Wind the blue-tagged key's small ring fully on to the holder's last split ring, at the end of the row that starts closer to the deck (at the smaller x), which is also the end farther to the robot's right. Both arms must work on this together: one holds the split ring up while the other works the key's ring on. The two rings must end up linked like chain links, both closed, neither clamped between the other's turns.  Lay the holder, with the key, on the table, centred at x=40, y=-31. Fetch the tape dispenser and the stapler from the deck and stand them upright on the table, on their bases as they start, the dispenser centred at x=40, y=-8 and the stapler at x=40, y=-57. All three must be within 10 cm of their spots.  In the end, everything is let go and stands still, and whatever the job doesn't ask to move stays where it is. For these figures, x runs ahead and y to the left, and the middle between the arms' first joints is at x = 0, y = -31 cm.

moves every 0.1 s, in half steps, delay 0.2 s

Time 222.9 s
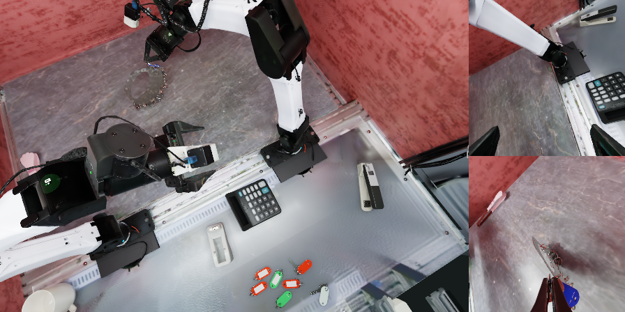C573 R433638372425565487514535593002 L485613288569559541518541411090

R566584508523492469500 L515524454501528528500
R559576504519494472500 L513518457500524525500
R554580506522494471500 L513520455502526526500
R548584507527494471500 L510526451501530528500
R539572503521494477500 L507520461501524523500
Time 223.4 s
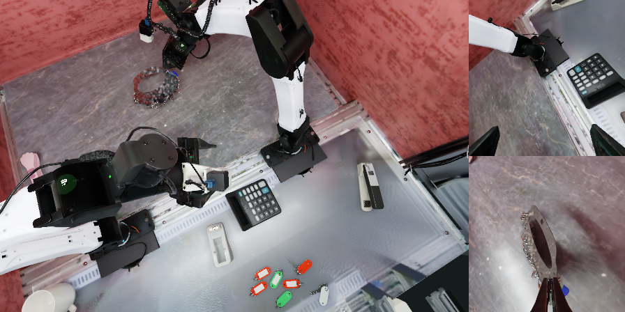C573 R442651375436577496515517597002 L488619279564571530496541409090

R533572502517496480500 L506524458502528526500
R524570501518496482500 L506526449502532530500
R520572497512496486500 L508530441503538533500
R517572493504496488500 L506536437504540536500
R514556491497498492519 L499538438503540538500
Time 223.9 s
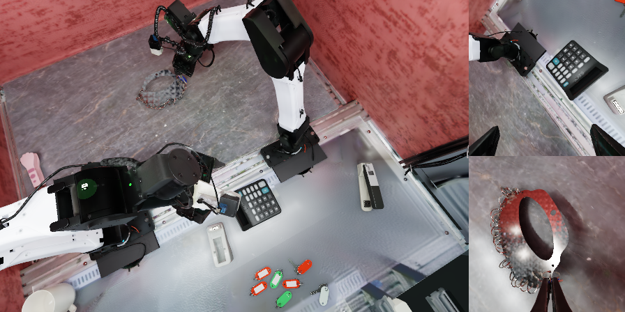C573 R448661378446583508515500599002 L491626270554582518471538412090

R510548489495498493519 L496538439504542536500
R512546486492498494513 L493536440506542537500
R514546482489498490500 L489538440506542537500
R525534479488498489500 L488538442506544537500
R530520477488500489500 L485540442506544537500
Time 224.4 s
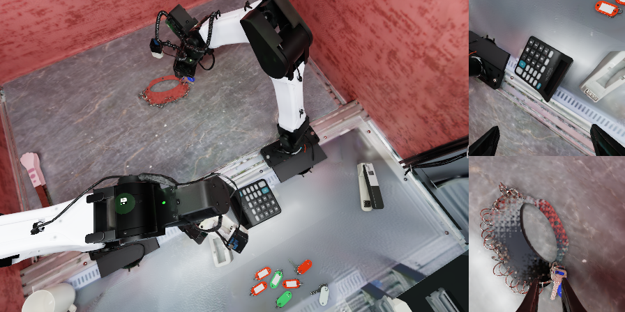C573 R447662379444582511514496599020 L491634257537592507441529425090

R537490477488500489500 L484538449505542534500
R541458474489500492500 L483536450504540531500
R539442478489500494500 L484528462505532525500
R528446485494500499500 L483534459504534527500
R515468488494498499500 L480540456504536527500
